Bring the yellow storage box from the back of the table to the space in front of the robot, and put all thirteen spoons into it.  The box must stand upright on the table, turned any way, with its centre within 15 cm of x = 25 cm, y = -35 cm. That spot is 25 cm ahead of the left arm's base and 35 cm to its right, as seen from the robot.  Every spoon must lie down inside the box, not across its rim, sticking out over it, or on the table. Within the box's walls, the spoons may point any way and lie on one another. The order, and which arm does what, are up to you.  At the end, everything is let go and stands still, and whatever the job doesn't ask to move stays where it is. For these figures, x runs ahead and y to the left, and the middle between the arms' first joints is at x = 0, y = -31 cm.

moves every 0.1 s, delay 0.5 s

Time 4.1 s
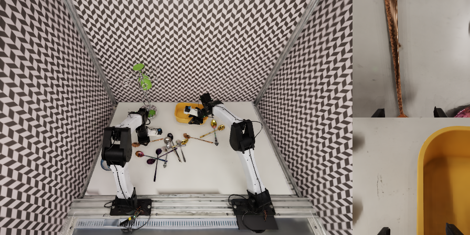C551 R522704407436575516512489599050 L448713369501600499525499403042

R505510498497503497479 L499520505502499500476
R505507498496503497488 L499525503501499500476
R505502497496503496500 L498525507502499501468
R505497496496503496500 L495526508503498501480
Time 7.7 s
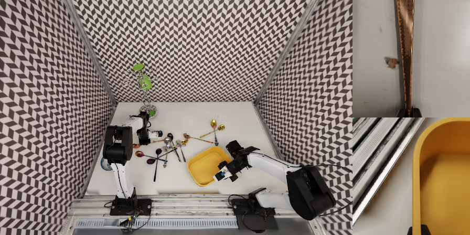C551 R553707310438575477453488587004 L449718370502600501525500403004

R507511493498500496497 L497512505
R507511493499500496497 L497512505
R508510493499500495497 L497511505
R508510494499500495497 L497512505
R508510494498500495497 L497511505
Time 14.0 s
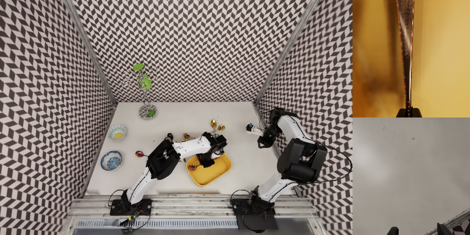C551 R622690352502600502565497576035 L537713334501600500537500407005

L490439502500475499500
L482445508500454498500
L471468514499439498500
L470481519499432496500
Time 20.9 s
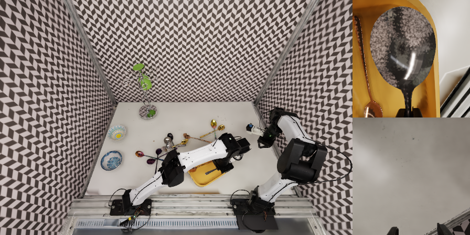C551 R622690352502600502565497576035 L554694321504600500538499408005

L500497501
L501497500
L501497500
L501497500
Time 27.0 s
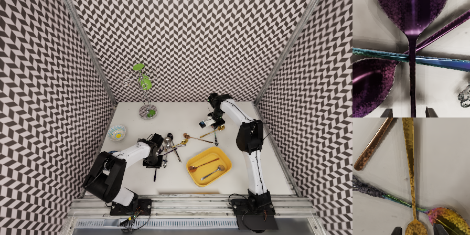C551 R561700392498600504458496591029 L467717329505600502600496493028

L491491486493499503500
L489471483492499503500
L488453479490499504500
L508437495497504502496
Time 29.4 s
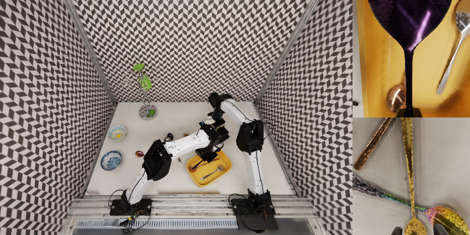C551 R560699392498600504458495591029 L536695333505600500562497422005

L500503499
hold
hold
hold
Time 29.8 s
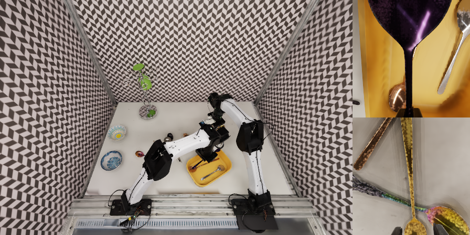C551 R560699392498600504458495591029 L536695333504600501562498421005

hold
hold
hold
L504508502501500499496
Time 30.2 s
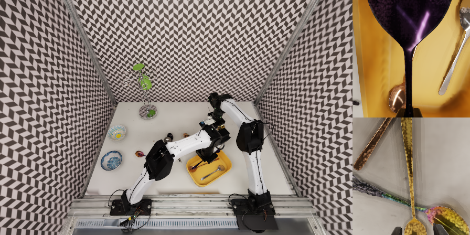C551 R560699392498600504458495591029 L536696333502600500561499421005

L507517504502500497496
L507530504502499497496
L504542502
L503539501501499499496
L503534501501499499496
L504525502
L502519501500499499496
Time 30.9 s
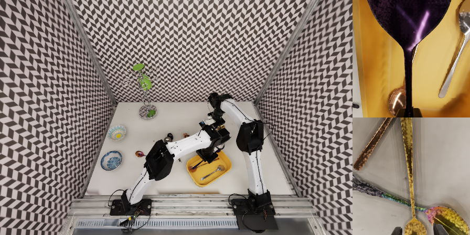C551 R560699392498600504458495591029 L537698333503600501561499421005

L501513500500499500517
L501510500500499500517
R497509503502498500500 L496498497499499502513
R494517505505497501500 L492487495498499503500
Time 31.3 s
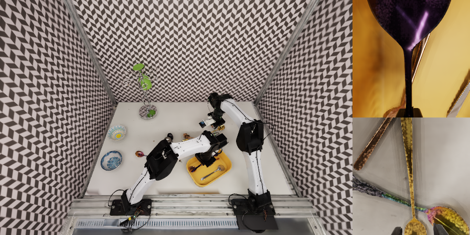C551 R560699392498600504458495591029 L536709333501600501561500421005

R494532500503496500500 L491463498499497501506
R494541493501495500500 L493440502500494499506
R494537496501496500500 L473442509501482496500
R495530498501496500500 L450451513501469495500
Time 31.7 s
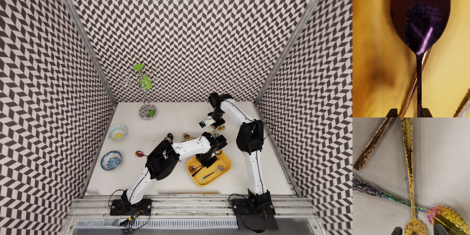C551 R560699392498600505458495591029 L537711333502600501561500421020

R495521503503497500500 L426474516499462496500
R496522501 L422489521498459495500
R498524497 L426503521499461494500
R499525496 L430508521500464494500
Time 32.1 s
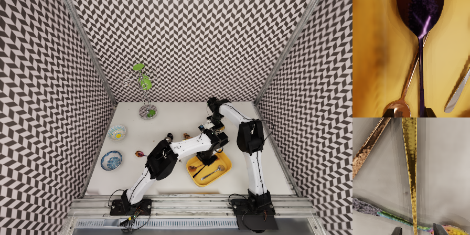C551 R560709391498600504457495590029 L537703333501600501562500422025

R500527494498498499490 L435510518501470494500
R500529492496498498490 L438511517502475495500
R500530492496498498475 L454509511502482495500
R500531493496498498480 L468507507502487496500
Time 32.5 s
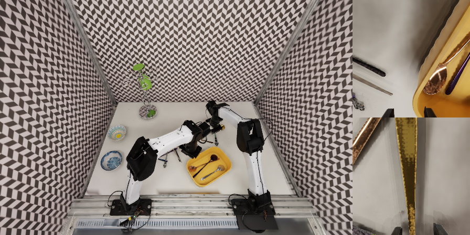C551 R559714392497600507456492590029 L513695338501600501585500447026

R502511488494498498494 L487502504502493496500
R503492482491498497500 L498498501502497496500
R503480483492498497500 L502496500502498496500
R502468485493498497500 L502496499502498496500
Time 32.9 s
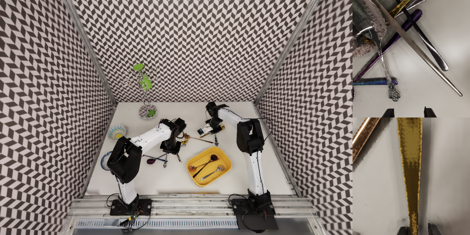C551 R559716391497600508456492589013 L488700343500600499597500477026

R497458484497498498496 L502496498502498496500
R493449480499497499496 L502496498502499496500
R484451458500496499496 L501496498501499497500
R477457439500495499496 L501498499
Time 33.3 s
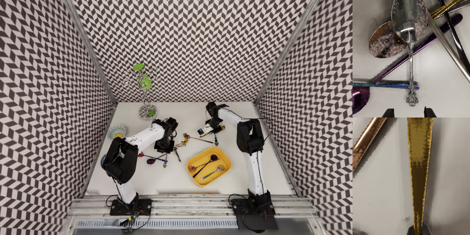C551 R559714390497600506456493590005 L482702345500600500599500484026

R473472419498495498496
R473485413496495498496
R474496415496497498496
R475502419497498498496
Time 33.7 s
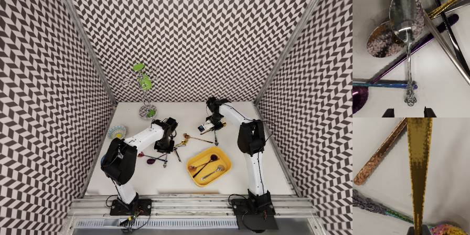C551 R558702388497600506455494589005 L482701344503600501599498484026

R477509428499499498496
R479514437499498498496
R487516455500499498496
R493516470500500498496
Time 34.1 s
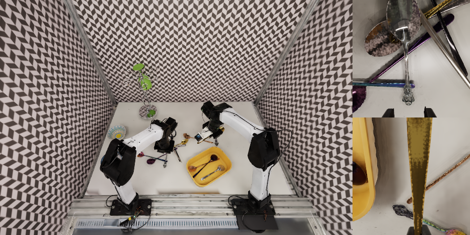C551 R548690363496600505446494584005 L482701344504600501599496484026

R499511485
R502507494500502498496
R503505498
R504505498
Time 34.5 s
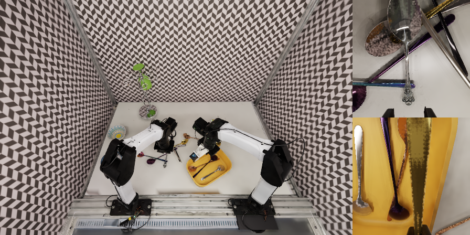C551 R539691339497600503440496580005 L482701344504600501599496485026

R504505498
R504505498
R504505498
R504504498
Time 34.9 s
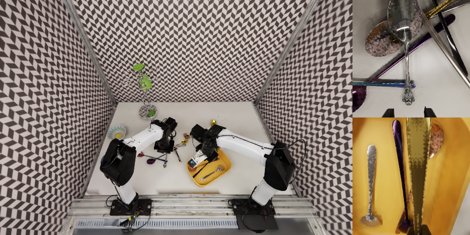C551 R538693333497600502440496580005 L482701344504600501599496485026

R502503499
hold
hold
hold
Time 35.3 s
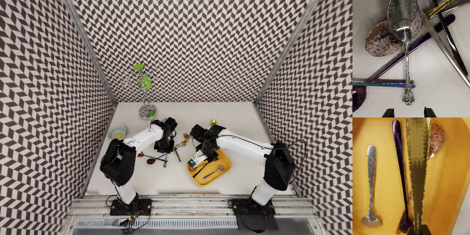C551 R538693333497600502440496580005 L482701344504600501599496485026

hold
R497509503501500501496 L502508502501499499500
R494517505502500502496 L503516505503499498500
R495529506502500502496 L503526505503499498500
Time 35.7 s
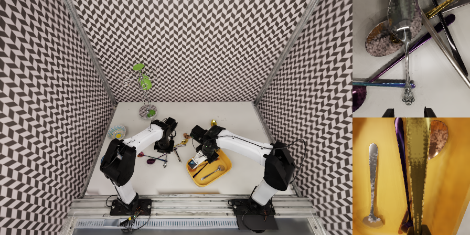C551 R538694333498600502441497580005 L482701344504600501599496485026

R494537506 L504531506503499499500
R496538504 L504531506
R497535504500500500496 L504531505501499500500
R497524504 L503528504
R497517504500500500496 L504524504
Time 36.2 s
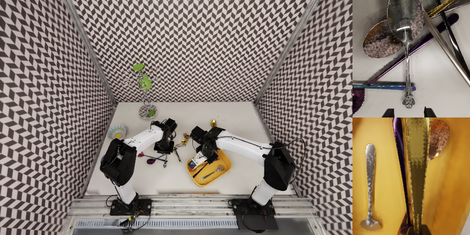C551 R538697333498600503441496580005 L482704344504600501599496485026

R498511503500500500517 L504520504
R499508502499500499517 L503519503
R503497498498500498513 L502520502499500500494
R507487494496500496500 L501521499498500501494
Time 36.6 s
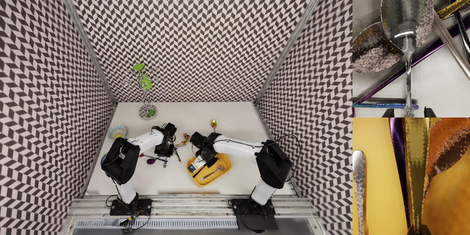C551 R539708333498600503441497580005 L482712343505600502599496486026

R510463494496503496515 L501517499498501501476
R509440497497506497515 L500515499498500501480
R521435506500523501508 L498500492495501502493
R536443511501540502500 L494486487493501503494
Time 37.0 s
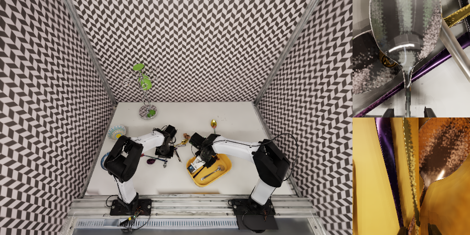C551 R538710333498600504441496580020 L482717344505600503599495487025

R556467510498552500500 L495463485492501504494
R561483509496557499500 L496442487493502503494
R561493508496557499500 L520430494500513500494
R562497507496557499500 L540431494503524499494
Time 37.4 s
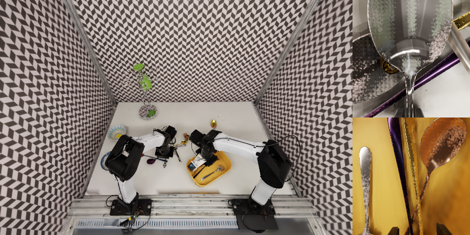C551 R539700333499600502443498582034 L482718344504600503599496487007

R560497508497556500500 L558455485502537501494
R558496509498556501500 L566477478499544504494
R558496509499556501500 L565496474497547508494
R557496509499556501500 L564503476496548509494
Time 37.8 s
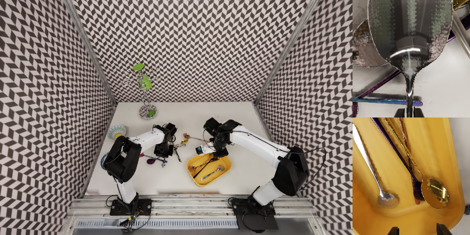C551 R555688338499600505490495599034 L481708343502600499599498487007

R556495510499556501500 L566502479499545508494
R556495511500555502500 L569500482500543506494
R558496515500552502500 L566507484501536504494
R559497519501548502500 L561515485501530504494
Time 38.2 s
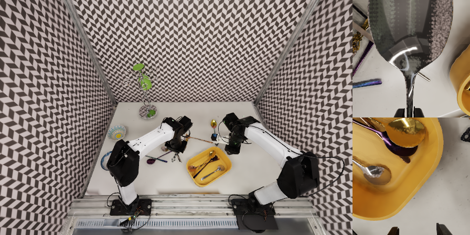C551 R576687342502600503547496588034 L502691340507600503589495454007

R558504521501540502500 L543518489500521504494
R558510520501533502500 L531516493501515504494
R545510518502523501500 L514510496501509504494
R533508516502515501500 L505506498501506503494
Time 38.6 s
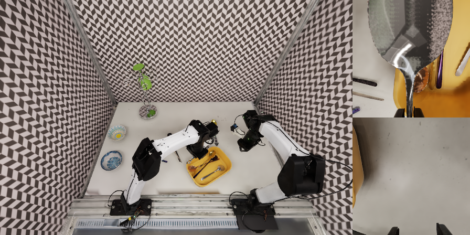C551 R598686344504600501591496540034 L532691334505600501556498417007

R517503513503508501500 L500505499500504503494
R508499512503504501500 L500506500500504503494
R505498509503502501500 L500506500501503503494
R504498509503502501500 L501506501501503502494
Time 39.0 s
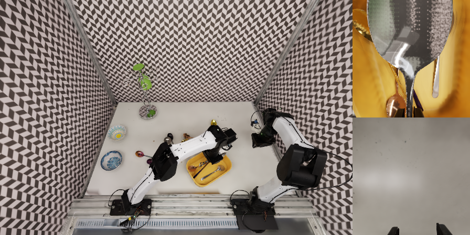C551 R615689347504600498600496505034 L544695331505600500542498409007

R504498508 L501506501501502502494
R504498508 L501505501
R503499507 L501502500
R501500504
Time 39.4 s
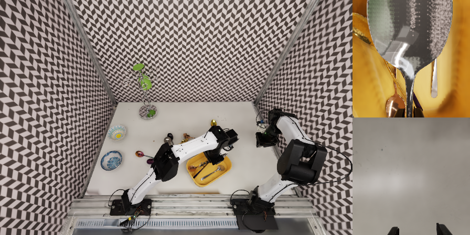C551 R620691348504600498600496497034 L545695331504600500540498408007

R500500502
hold
hold
hold
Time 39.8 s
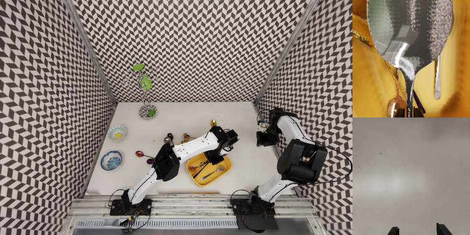C551 R621690350504600499600496495034 L545696331502600500539500408007

hold
L504507502500500498494
L508516504501500496494
L507529503501500497494
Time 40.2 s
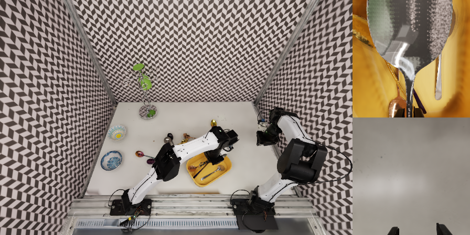C551 R621690350503600500600497495034 L545697331502600501539500408007

L505539501
L504535500501500498494
L504528501501500497494
R491502506500501500508 L505518502501500497494
R482503513500503501508 L504513502
R461506527500505502500 L503508501501500498517
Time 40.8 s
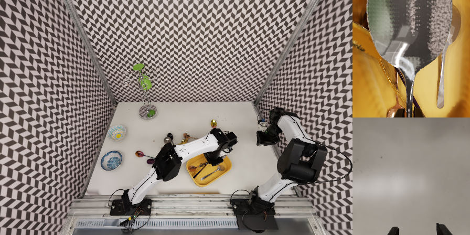C551 R621690351503600500600497495034 L545703331501600500539500408007

R442508539500505502500 L501508500500500499517
R429510548500505503500 L496495498499500501513
R425512550500505503500 L492484496498500503500
R426512549500505503500 L490459498499502501500
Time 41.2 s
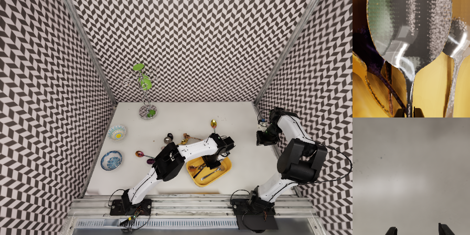C551 R621690351503600500600497494040 L544711331500600500539500408007

R427513546499504502500 L490436502501504498500
R431515543498502502500 L467443510503514496500
R435517539498501501500 L443453516504522495500
R452516527 L415473519503525498500
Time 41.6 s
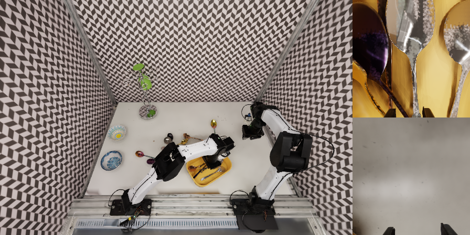C551 R599694367501600500600499494042 L544711331500600500539500408023

R466513517498501500500 L412489522504526497500
R484507504 L415502520504528497500
R494502498 L418507518504530497500
R499501495 L422506520504530496500
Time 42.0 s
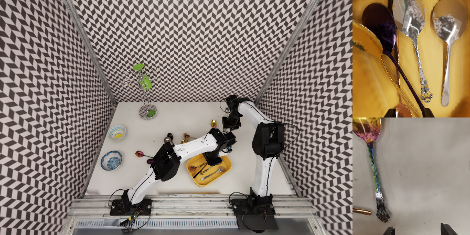C551 R575699385498600502600502496042 L537698332501600500529500404023

R499501496 L421505521505531496500
R499501497 L421506521505530497500
R499501497 L419508519505530498500
R499501498 L424512517504524498500
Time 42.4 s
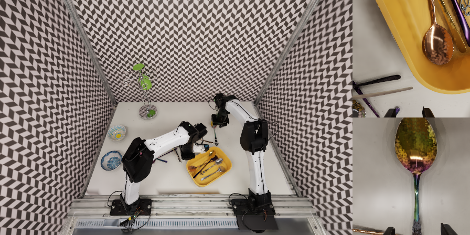C551 R566702390497600502600503495042 L505696337499600499509499400023

L429515514503519498500
L448514508502514498500
L465511504502511498500
L485506501502509498500
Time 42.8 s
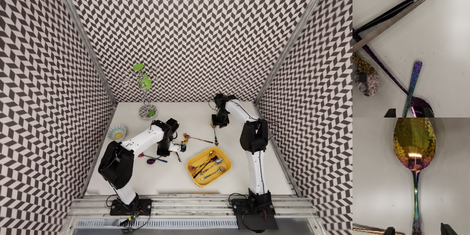C551 R567702389498600501600502495042 L480698343500600500491500400023

L497502500502507498500
L502501498502504498500
L502501497501502498500
L502501497
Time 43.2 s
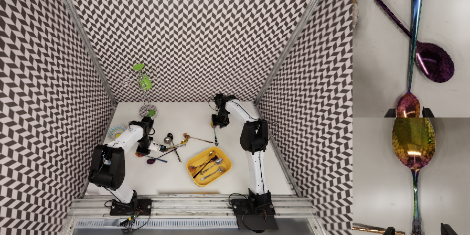C551 R567702389498600500600502494042 L454703347500600500480500402023

L502501496
L502500497
L502499498
L502499500
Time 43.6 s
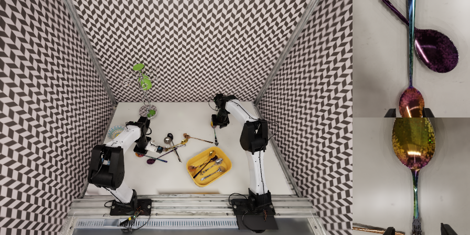C551 R567702389498600500600502494042 L453704348500600501474501403023

hold
hold
hold
hold
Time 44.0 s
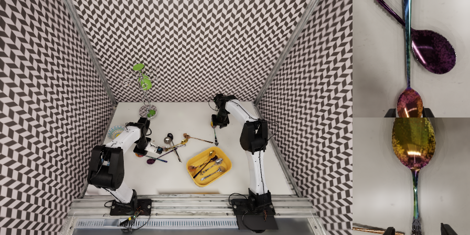C551 R567702389498600500600502494042 L453704347500600501473501404023

hold
R499506503501500500500 L501506502501500499500
R498513507502500500500 L502513505503500499500
R498524507 L502521505
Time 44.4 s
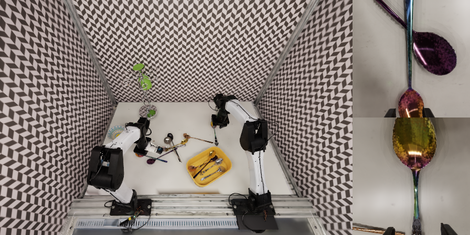C551 R566702389498600500600502495042 L454704347502600501473502404023

R498533505 L502525505
R499533502 L502525505
R500529501 L502526504500500500500
R500522502 L502523503
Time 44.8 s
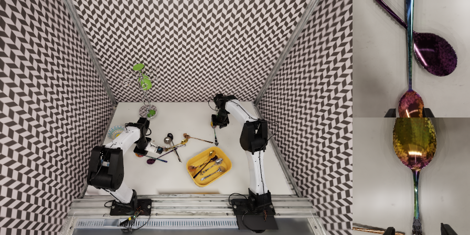C551 R566702389498600501600502495042 L454705347502600502473502404023

R500519502 L502521503
R500518502 L502518503
R500520501 L501517503
R501522498499499500476 L501517501498500501495
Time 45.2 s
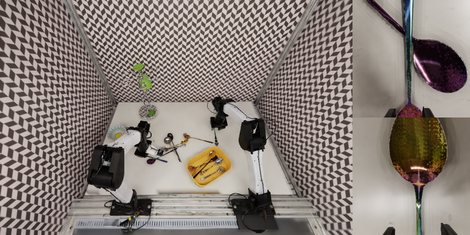C551 R566710390498600501600502495042 L454711347503600504473504404023

R501523496498499500476 L501517498497500501495
R501522494498499500469 L501514497497500501479
R500522493497500501481 L501512497497500501482
R499507488494499501493 L501509499498500500495
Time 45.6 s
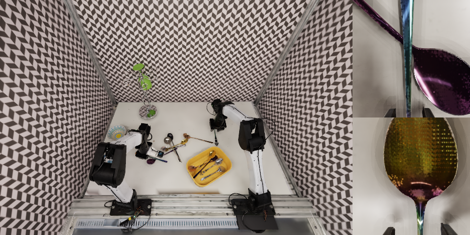C551 R566715391497600502600503495042 L454717348503600504473505404023

R500492482492499501493 L501505499
R500478483492499501493 L501505499
R500466485494499501494 L501505500
R497451491499491501493 L501505500
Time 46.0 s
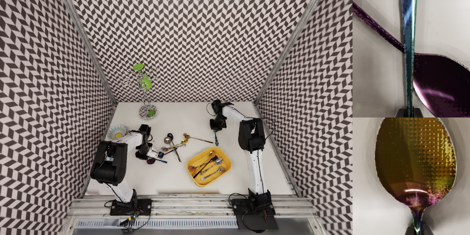C551 R567716391500600503600500495007 L454718347503600503473503404005

R495443490503482501493 L501505500
R491448475505461501494 L501505500
R488453461507443500494 L501505500
R487463446506434500494 L501505500
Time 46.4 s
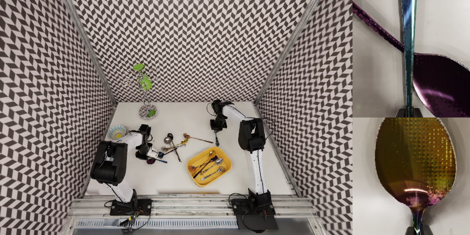C551 R567713389500600499600500495007 L454718347503600503473503404005

R486473444506431499494 L501505500
R487483446505432499494 L501505500
R488487447505432499494 L501505500
R489487448505433500494 L501505500
